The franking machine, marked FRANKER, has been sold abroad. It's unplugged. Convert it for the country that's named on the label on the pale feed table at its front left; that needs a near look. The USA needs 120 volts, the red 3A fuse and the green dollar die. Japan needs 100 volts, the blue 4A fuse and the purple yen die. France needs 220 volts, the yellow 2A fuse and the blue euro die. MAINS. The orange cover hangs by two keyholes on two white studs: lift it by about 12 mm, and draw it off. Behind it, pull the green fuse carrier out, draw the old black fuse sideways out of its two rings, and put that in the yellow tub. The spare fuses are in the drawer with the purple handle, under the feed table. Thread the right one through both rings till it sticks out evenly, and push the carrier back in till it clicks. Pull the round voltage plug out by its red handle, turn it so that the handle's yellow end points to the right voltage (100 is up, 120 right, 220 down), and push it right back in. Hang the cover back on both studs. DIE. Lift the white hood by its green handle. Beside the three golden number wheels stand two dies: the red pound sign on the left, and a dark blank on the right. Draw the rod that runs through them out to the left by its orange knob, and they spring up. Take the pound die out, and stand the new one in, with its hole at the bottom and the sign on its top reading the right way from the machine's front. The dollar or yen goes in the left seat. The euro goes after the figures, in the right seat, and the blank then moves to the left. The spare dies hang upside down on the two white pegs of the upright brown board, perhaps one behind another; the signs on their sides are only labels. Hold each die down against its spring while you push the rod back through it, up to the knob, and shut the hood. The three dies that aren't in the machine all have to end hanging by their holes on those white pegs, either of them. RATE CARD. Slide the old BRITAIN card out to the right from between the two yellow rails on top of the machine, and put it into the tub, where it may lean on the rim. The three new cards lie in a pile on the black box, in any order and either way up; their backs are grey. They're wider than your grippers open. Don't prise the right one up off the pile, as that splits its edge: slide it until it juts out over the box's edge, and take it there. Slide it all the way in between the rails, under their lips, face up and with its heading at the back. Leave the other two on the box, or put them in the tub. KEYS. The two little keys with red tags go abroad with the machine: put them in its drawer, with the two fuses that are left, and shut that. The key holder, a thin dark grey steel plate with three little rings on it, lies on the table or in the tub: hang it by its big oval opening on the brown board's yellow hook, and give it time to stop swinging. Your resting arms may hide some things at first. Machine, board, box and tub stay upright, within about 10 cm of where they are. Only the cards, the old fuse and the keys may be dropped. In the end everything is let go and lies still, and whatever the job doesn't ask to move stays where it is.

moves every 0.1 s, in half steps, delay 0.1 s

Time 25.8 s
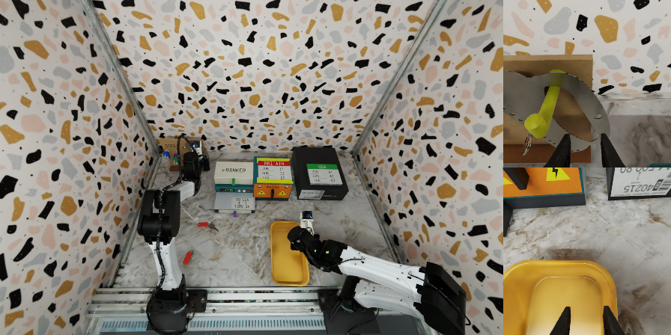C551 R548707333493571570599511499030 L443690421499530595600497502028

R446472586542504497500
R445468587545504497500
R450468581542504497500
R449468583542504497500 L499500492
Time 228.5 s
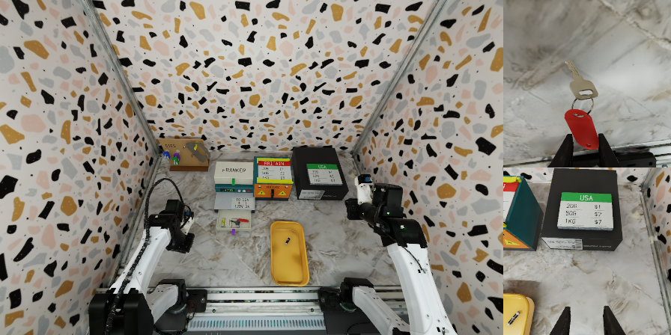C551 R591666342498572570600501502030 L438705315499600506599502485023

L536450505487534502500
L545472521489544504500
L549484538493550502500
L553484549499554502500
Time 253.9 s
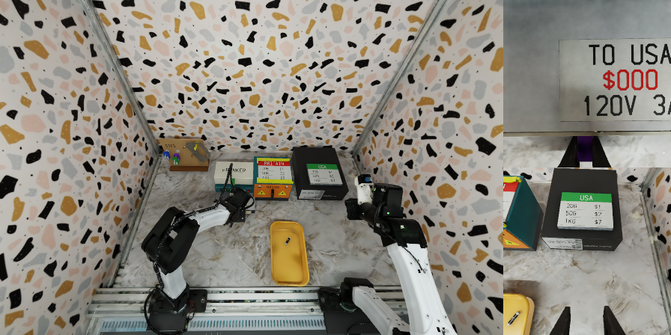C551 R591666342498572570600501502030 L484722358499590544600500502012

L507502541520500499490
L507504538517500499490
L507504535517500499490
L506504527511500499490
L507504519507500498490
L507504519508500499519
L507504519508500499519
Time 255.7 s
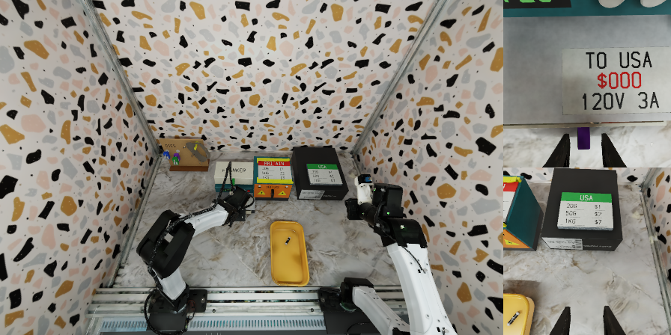C551 R591666342498572570600501502030 L485716357501588547600498501029

L489464464488498505500
L487488470489496506500
L488494474490496505500
L493490481493498502500
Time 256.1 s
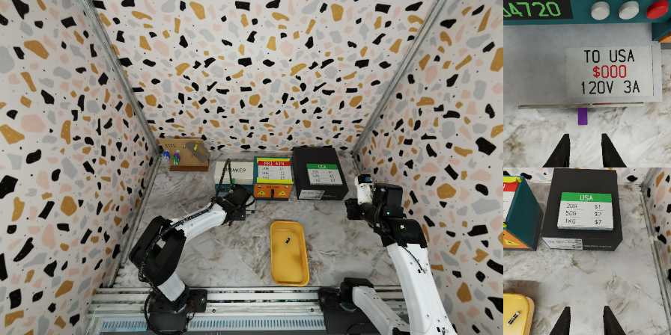C551 R591666342498572570600501502030 L485711355501589545600498501029

L493490483495498503500
L496488486
L498488490
L498490496
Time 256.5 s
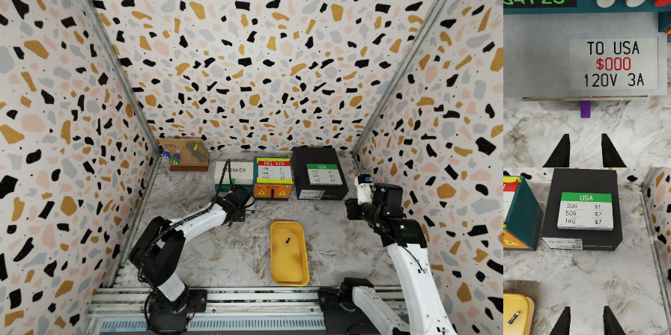C551 R591666342498572570600501502030 L485711353500590543600499502029

L498496499
hold
hold
hold
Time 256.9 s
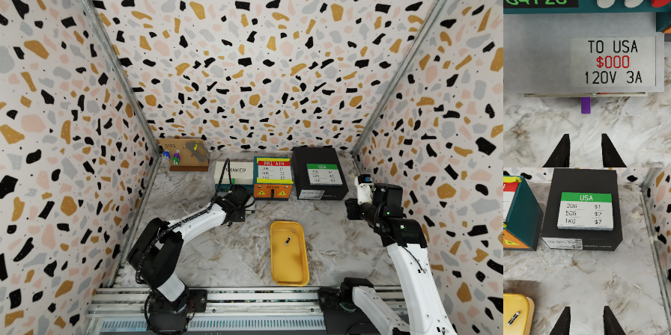C551 R591666342498572570600501502030 L484710352499590543600499502029

hold
L500508506
L501516508
L503534518
L502554525
L501572530
L499580528
L496572523
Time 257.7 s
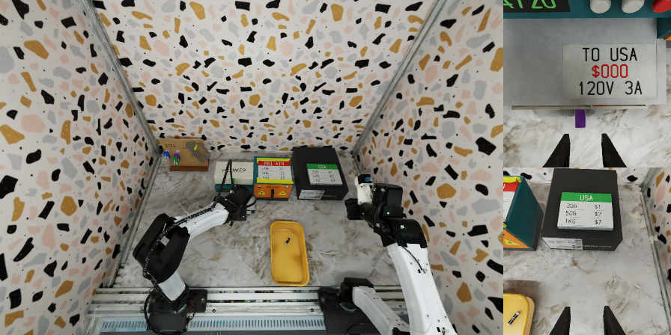C551 R591666342498572570600501502030 L486714356500590544600499503029

L496562517
L495544509
L496536502
L494532498496502502493
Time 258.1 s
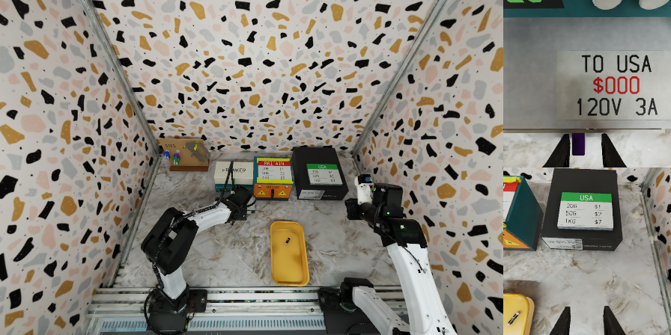C551 R591666342498572570600501502030 L486719359500589545600499503029

L493532496496502502493
L493532496496502502486
L495532496496504499486
L498530496496504499488
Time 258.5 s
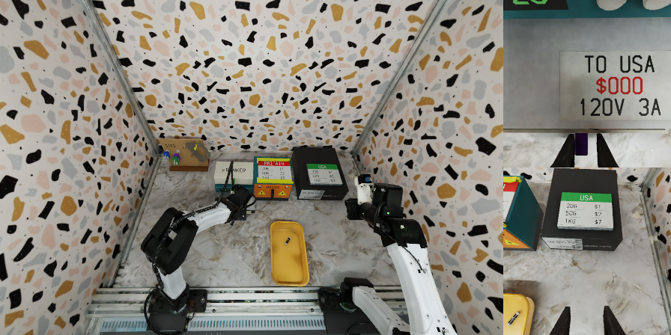C551 R591666342498572570600501502030 L485719359498589545600501503017

L501530496495504496491
L505528494494504495492
L505528494494504495495
L505528494494504495495
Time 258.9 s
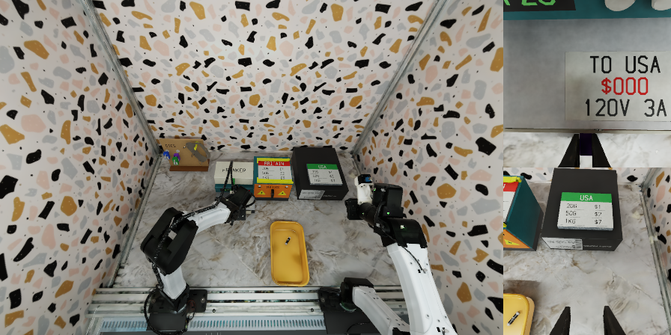C551 R591666342498572570600501502030 L484719359497589545600502504012

L506528481488504495490
L505530470484504494490
L505530449473504495490
L501530429461504496490
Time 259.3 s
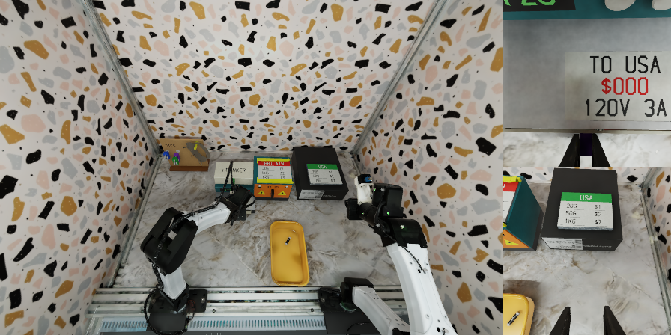C551 R591666342498572570600501502030 L484719359497589545600502504012

L500530431463504497490
L499530416453502496490
L498532408447502496490
L498532405446502498490
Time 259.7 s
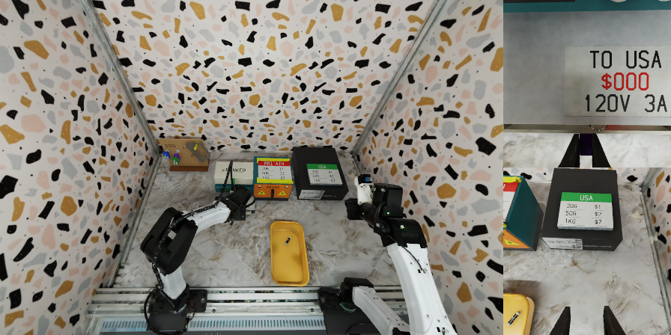C551 R591666342498572570600501502030 L484719357497591542600501503012

L498532402449502498490
L498532402452502498490
L498532402454502497490
L499532401454502497490
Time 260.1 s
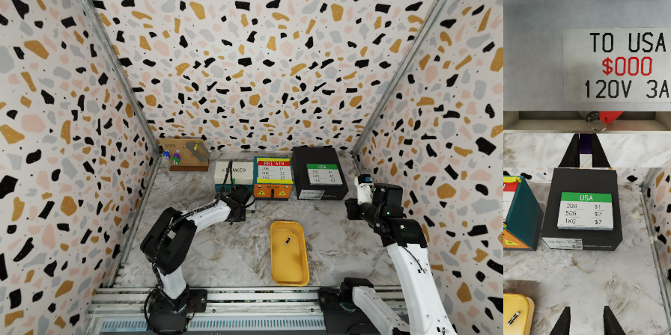C551 R591666342498572570600501502030 L484719354498593536600501503012

L497532400454502497490
L495536405456502502500
L493536414460502503500
L493536422463502502500
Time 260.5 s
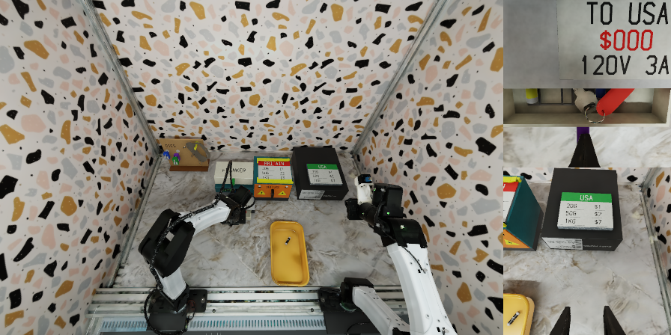C551 R591666342498572570600501502030 L485718350499596529600499504000

L494534428466502502500
L493534432469502502500
L494534434469504502500
L493534435469504502500
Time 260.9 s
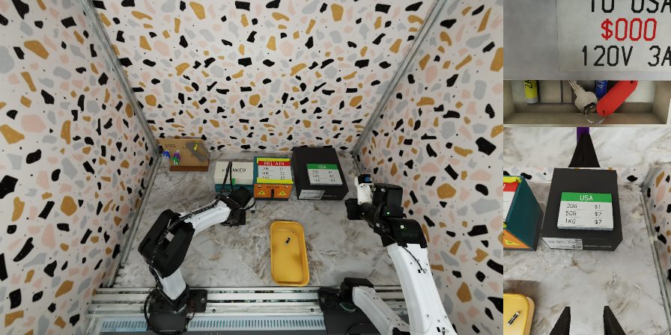C551 R591666342498572570600501502030 L485718348499596527600500504000

L494534437469504502500
L494534439472504502500
L495534442473504503500
L493534444475504502500
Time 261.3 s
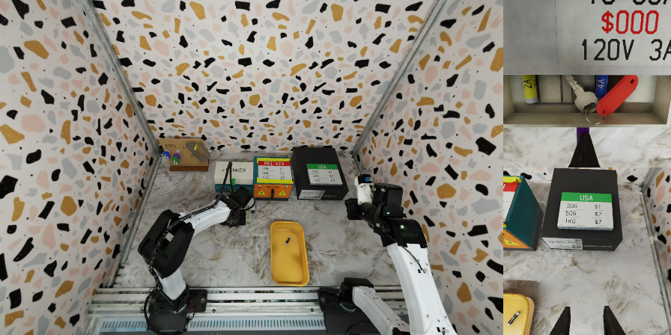C551 R591666342498572570600501502030 L485718347499597526600499504000

L495534445475504502500
L494534447475504502500
L494534447475504502500
L494534447475504502500
L494534447475504502500
L494534447475504502500
L494534447475504502500
L494534447475504502500
L494534447475504502500
L500500500500500500500
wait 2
L501502496
L501498496
L501494496
L501494496497500500530
L501494496497500500530
L498494496497500500520
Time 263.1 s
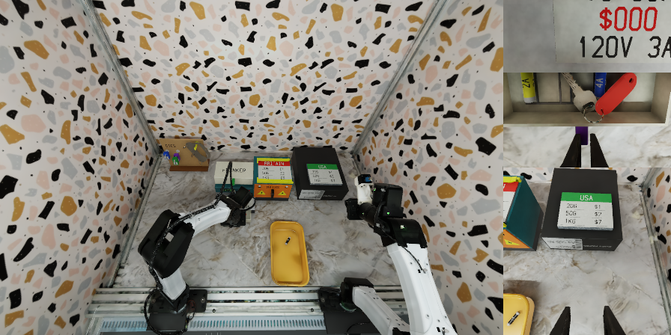C551 R591666342498572570600501502030 L485718347500597525600499504019

L499494502
L500494506
L500492506
L501500508
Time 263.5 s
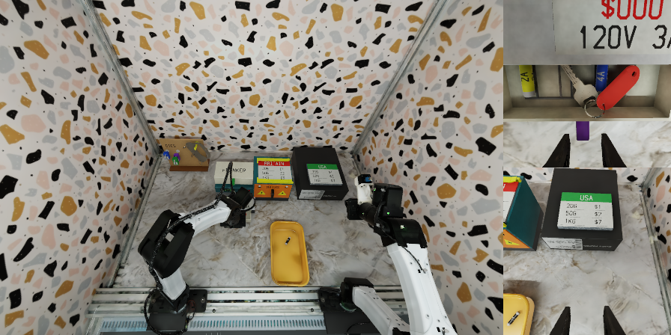C551 R591666342498572570600501502030 L485719345499597523600500503029

L501510508502500501500
L498516509
L498522509500502500500
L498526509
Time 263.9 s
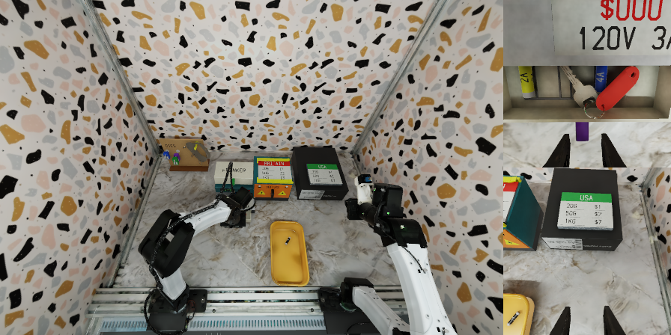C551 R591666342498572570600501502030 L485719346499597523600500503029

L496528507499502502500
L496532505
L494530500
L494524500
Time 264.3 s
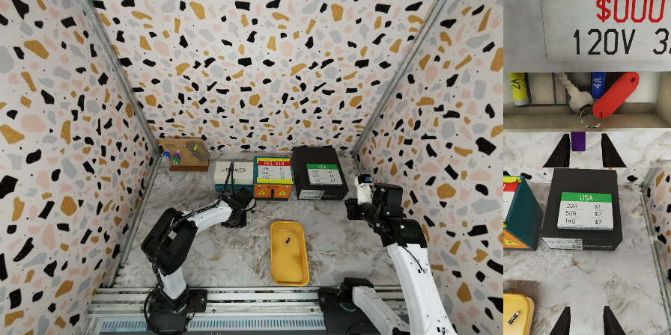C551 R591666342498572570600501502030 L486721347500597523600500503029

L493520499
L491520498
L490520496
L490520496
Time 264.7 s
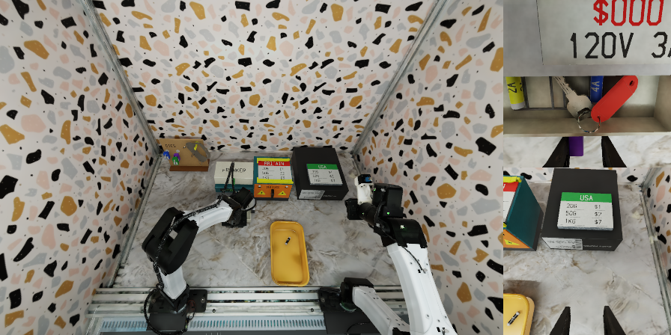C551 R591666342498572570600501502030 L486721347500597523600499503029

L493516496
L496510499
hold
hold
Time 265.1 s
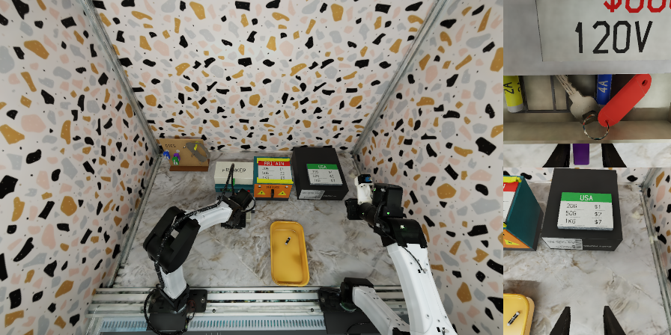C551 R591666342498572570600501502030 L485724346499598522600500502029

hold
hold
hold
L498500499497502500493
L501500498499502502493
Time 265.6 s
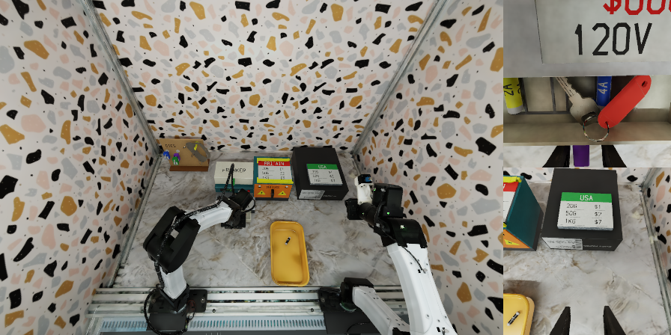C551 R591666342498572570600501502030 L485724347499598522600500502028

L501498498499500502486
L501498498499500502486
L500498500500500500489
L502498501498500499492
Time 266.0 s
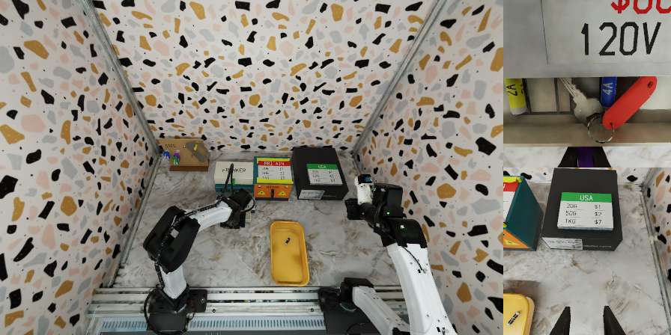C551 R591666342498572570600501502030 L484724347499598522600501502012

L503498500500500500495
L503498500500500500495
L504498493496500499490
L502498486492500501490
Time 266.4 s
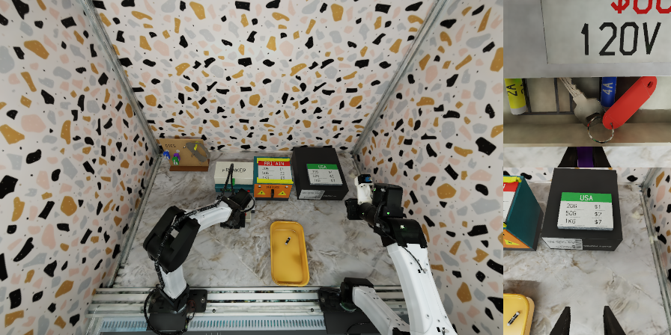C551 R591666342498572570600501502030 L484724347499598522600501502012

L501498472486500498490
L500498460482500500490
L500498452479500500490
L500498452479500500490
L499498446479500500490
L499498441479500500490
L498498435479500500490
L498498432480500501490
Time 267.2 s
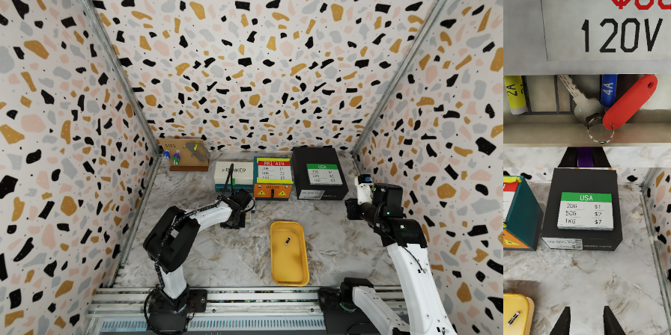C551 R591666342498572570600501502030 L484724346499598521600501502012

L498498429482502500490
L498498429482502500490
L499498438482502500490
L499498446482502500490
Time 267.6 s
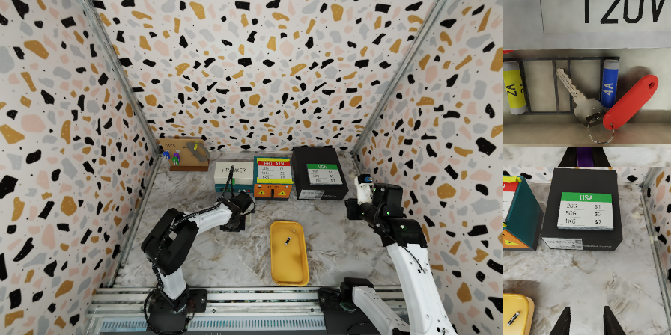C551 R591666342498572570600501502030 L484724343498598520600501502012

L499498449483502498490
L498498451483502498490
L498498451483502498490
L498498451483502498490
L500498455484502500490
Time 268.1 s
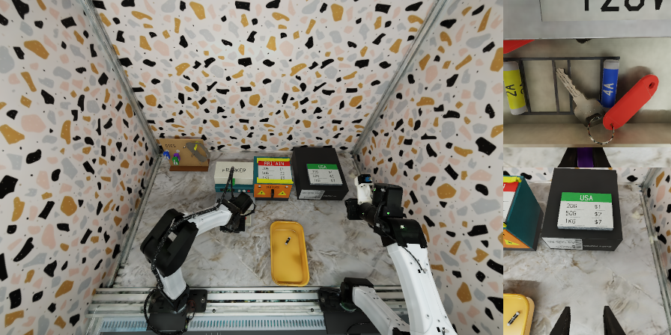C551 R591666342498572570600501502030 L484724341498598519600501502012

L499498465487500499490
L500498479492500501490
L499498489
hold
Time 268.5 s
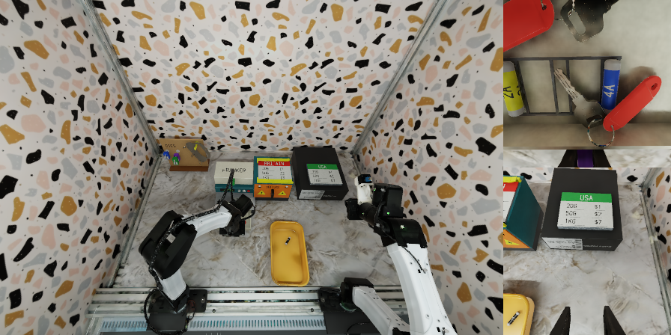C551 R591666342498572570600501502030 L484724337498599513600501502012

hold
hold
L500496503
L500498506
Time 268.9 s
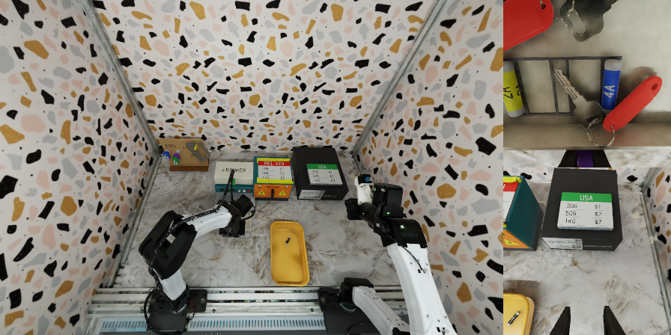C551 R591666342498572570600501502030 L484724336499599512600501502012

L500496506
L500498506
L500498506
L500498506
L500498506
L500500500500500500490
L501502496497500500490
L501502496497500500515
L501502496497500500515
L500502497498500499512
L501500520508498499500
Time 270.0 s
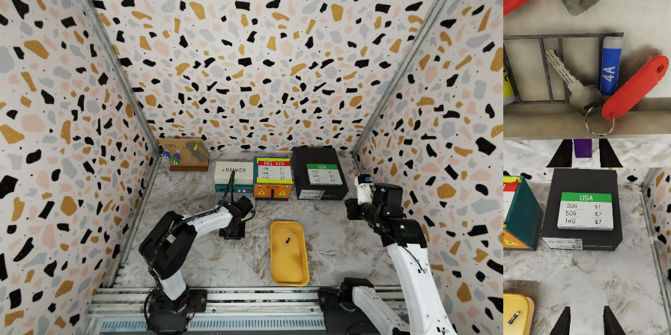C551 R591666342498572570600501502030 L484724332499600505600501501025

L500498527513498501500
L500498527513498501500
L499480526511498499500
L499460520508498499500
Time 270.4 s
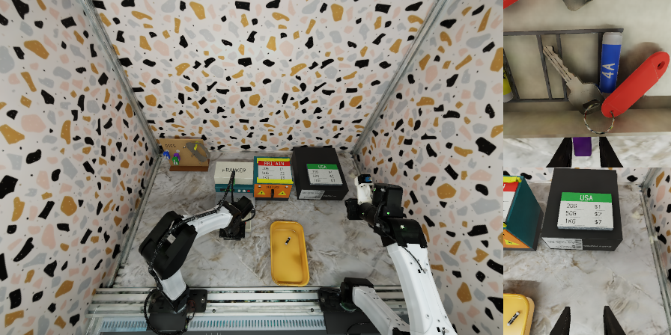C551 R591666342498572570600501502030 L484724332499600506600501501025

L503436518506506500500
L505424515504512501500
L507446517500528503500
L508472515498540506500
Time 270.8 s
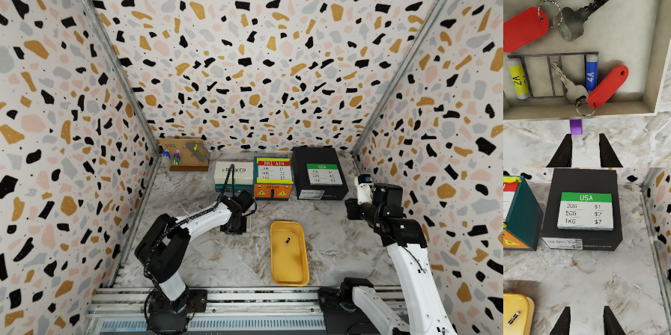C551 R591666342498572570600501502030 L487715336502599511600498498025

L508496515493550508500
L511510515492556509500
L515518519491560508500
L518518519491562508500
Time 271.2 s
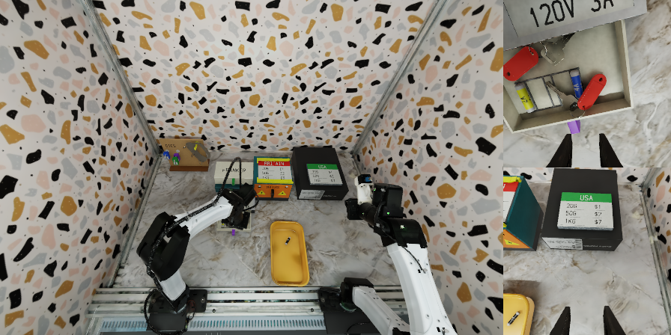C551 R591666342498572570600501502030 L489711340503599512597500477025

L514516512493546505500
L514514512492542503500
L512516508492540503500
L515516513492538503500
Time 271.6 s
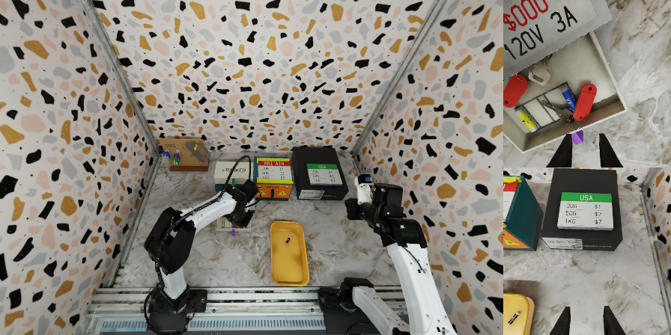C551 R591666342498572570600501502030 L491711343504599510590501456025

L509516508492530503500
L506516505492528503500
L506516505493528502500
L509516508493530502500
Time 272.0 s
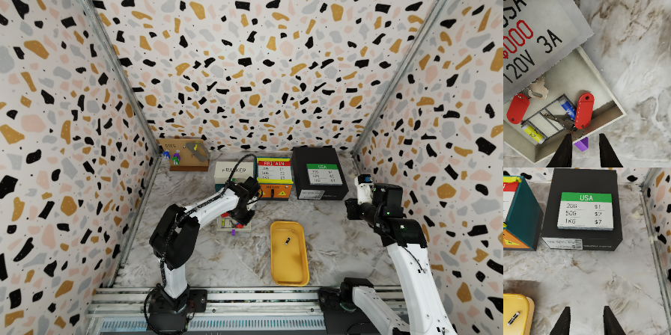C551 R591666342498572570600501502030 L493711345504600509582501443025

L513518509493530502500
L510518506493524502500
L504518501493516502500
L501518496492508503500
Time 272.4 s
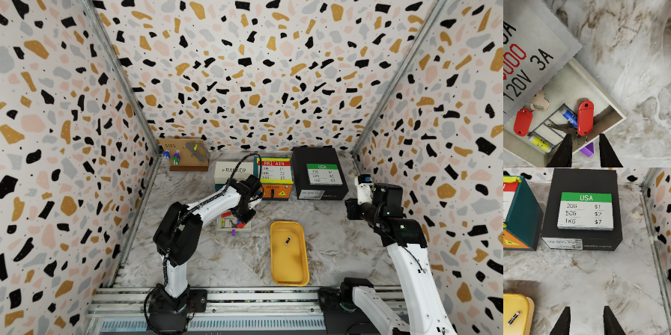C551 R591666342498572570600501502030 L494711347505600508575501434025

L501516496493506502500
L500516497493504502500
L500516497493504502500
L500514497493502502500
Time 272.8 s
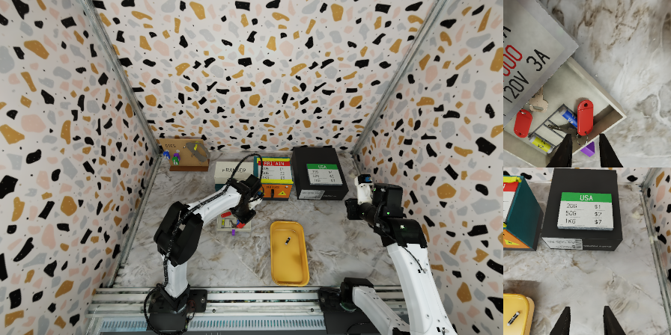C551 R591666342498572570600501502030 L494711347505600507573501432025

L501510498
hold
hold
hold
